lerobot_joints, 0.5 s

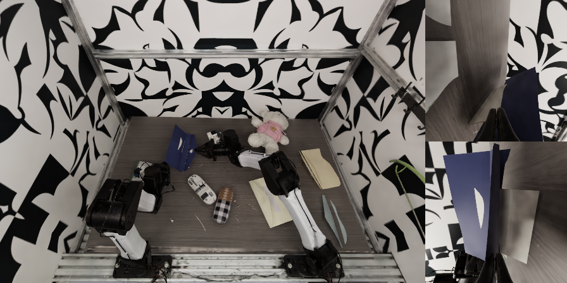R joints 31 152 107 25 -51 74, 483 131 65, 11 97 -21, -2 -21 -98, 1. L joints -5 97 22 56 -2 -91, 399 269 78, 93 -7 -36, 35 -4 93, 0. Camera -123 66 904, 62 -1 -78, 0 -100 1
{"right_j1.pos": 31.4, "right_j2.pos": 151.9, "right_j3.pos": 107.2, "right_j4.pos": 24.6, "right_j5.pos": -51.4, "right_j6.pos": 74.1, "right_grip.pos": 1, "left_j1.pos": -4.9, "left_j2.pos": 97.4, "left_j3.pos": 22.1, "left_j4.pos": 56.2, "left_j5.pos": -1.9, "left_j6.pos": -90.5, "left_grip.pos": 0}

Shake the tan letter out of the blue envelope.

{"right_j1.pos": 33.7, "right_j2.pos": 151.9, "right_j3.pos": 115.1, "right_j4.pos": 16.4, "right_j5.pos": -50.1, "right_j6.pos": 75.6, "right_grip.pos": 0, "left_j1.pos": 1.2, "left_j2.pos": 88.6, "left_j3.pos": 25.1, "left_j4.pos": 44.5, "left_j5.pos": 5.2, "left_j6.pos": -88.4, "left_grip.pos": 0}
